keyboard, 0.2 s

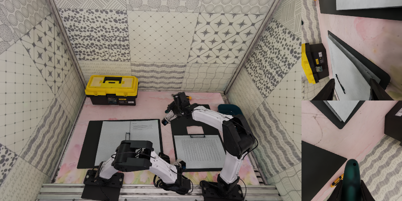R 150 770 608, -27 75 61, -68 -60 43, 26. L 83 854 324, -8 55 83, 9 83 -54, 57. Camera 902, 2 75 67, 100 -3 0

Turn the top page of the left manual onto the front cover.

R> x26 L> x1
